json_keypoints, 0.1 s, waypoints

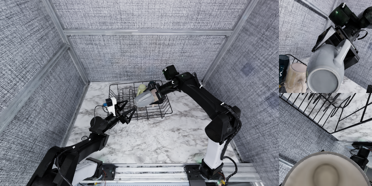R 348 11 263, -7 81 -58, -74 -43 -52, 79. L 285 120 269, 60 -77 22, -78 -50 37, 95. Camera -61 65 795, 64 0 -77, 0 -100 0
{"right": {"points": [355.5, -86.3, 332.8, 384.2, 32.4, 288.7, 310.8, -10.6, 237.2]}, "left": {"points": [213.1, 212.6, 243.0, 239.8, 91.0, 290.3, 329.8, 148.9, 248.3]}}

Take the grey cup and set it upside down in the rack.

{"right": {"points": [363.7, -91.9, 350.2, 372.9, 24.1, 309.0, 330.1, 1.6, 276.9]}, "left": {"points": [211.7, 211.9, 243.1, 237.9, 89.9, 289.4, 328.2, 147.7, 247.3]}}
